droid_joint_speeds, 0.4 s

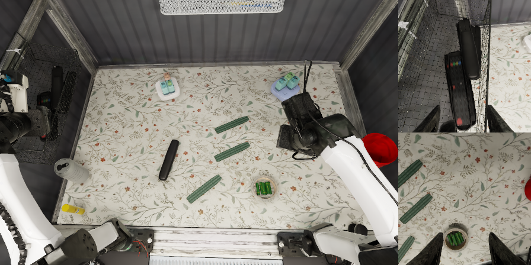R joints 19 79 75 -68 13 33, 283 -242 191, 33 -10 -94, -27 -96 1, 55. L joints 34 77 99 -66 11 28, 296 468 361, 68 25 -69, 11 -96 -24, 53. Camera -1 -3 868, 42 7 -90, 2 -100 -6

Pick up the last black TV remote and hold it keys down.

[0.00, 0.00, 0.00, 0.00, 0.00, 0.00, 0.39, -0.13, -0.11, -0.09, -0.09, 0.16, 0.00, 0.41]
